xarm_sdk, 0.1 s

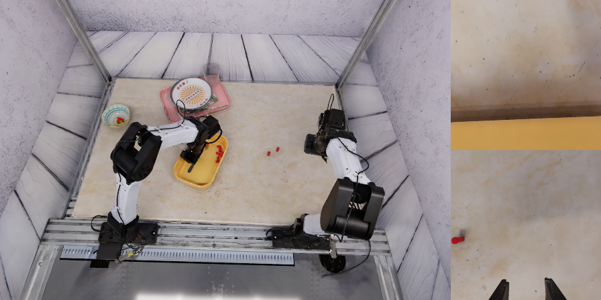R 316 -364 122, 41 -7 -91, -17 -99 0, 29. L 314 113 17, 10 23 -97, 92 -39 0, 37. Camera -165 -37 951, 48 1 -87, 3 -100 1
right.set_servo_cartesian([315.7, -364.3, 121.7, 180.0, -24.5, -9.9])
right.set_gripper_position(287)
left.set_servo_cartesian([314.3, 113.3, 17.2, 179.7, -14.8, 66.9])
left.set_gripper_position(368)

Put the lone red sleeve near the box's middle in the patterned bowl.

right.set_servo_cartesian([315.8, -364.2, 121.8, 180.0, -24.6, -9.9])
right.set_gripper_position(292)
left.set_servo_cartesian([314.2, 113.1, 17.4, 179.7, -14.8, 66.9])
left.set_gripper_position(321)
